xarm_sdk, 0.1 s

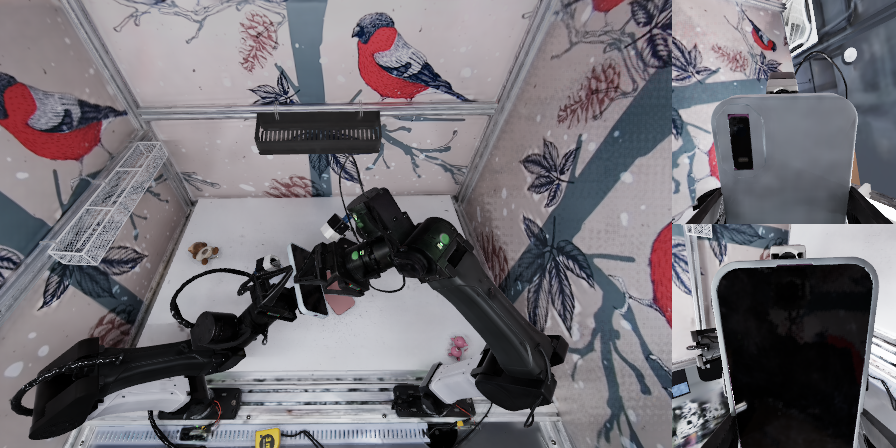R 134 -13 402, -5 81 -58, 14 -57 -81, 74. L 154 12 388, 38 -72 58, -15 57 81, 75. Camera -127 -60 883, 64 1 -76, -1 -100 -1
right.set_servo_cartesian([133.8, -13.2, 402.2, -125.7, -4.7, 6.9])
right.set_gripper_position(682)
left.set_servo_cartesian([153.6, 12.0, 388.3, 54.6, 6.0, 23.4])
left.set_gripper_position(685)

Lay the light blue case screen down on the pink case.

right.set_servo_cartesian([134.3, -15.0, 401.3, -116.1, -5.0, 3.0])
right.set_gripper_position(621)
left.set_servo_cartesian([154.6, 10.0, 391.0, 63.6, 2.4, 20.6])
left.set_gripper_position(628)
